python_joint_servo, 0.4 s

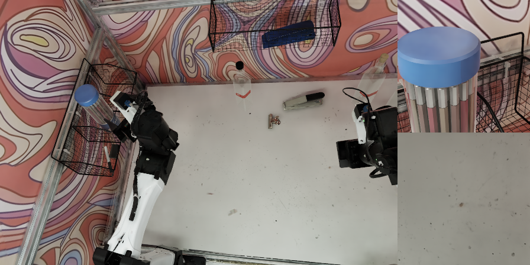R joints 15 83 96 -75 3 5, 318 -228 292, 46 7 -88, 16 -99 0, 85. L joints -9 79 73 9 -68 5, 375 403 428, 51 86 1, 86 -51 -4, 90. Camera -7 2 1064, 43 23 -88, 10 -97 -21
right.servo_j([0.268, 1.446, 1.681, -1.312, 0.055, 0.092])
right.gripper.move(0.085)
left.servo_j([-0.150, 1.371, 1.271, 0.151, -1.195, 0.080])
left.gripper.move(0.090)

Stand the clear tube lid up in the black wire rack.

right.gripper.move(0.086)
left.servo_j([-0.203, 1.332, 1.298, 0.052, -1.253, 0.032])
